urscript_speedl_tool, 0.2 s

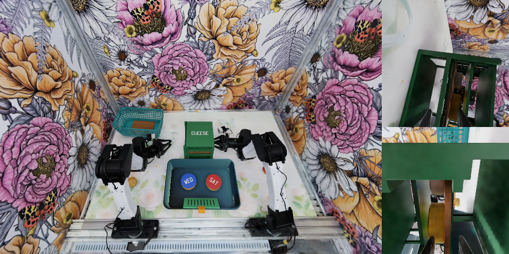R 109 802 550, -100 1 4, 1 100 0, 25. L -135 795 542, 78 22 59, 15 -97 17, 27. Camera 886, -1 77 64, 100 2 0

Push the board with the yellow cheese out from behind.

speedl(in_tool([0.000, 0.000, 0.000, 0.00, 0.00, 0.00]), a=5) # right
rq_move(187) # right
speedl(in_tool([-0.034, -0.029, 0.014, -0.14, -0.21, 0.00]), a=5) # left
rq_move(183) # left
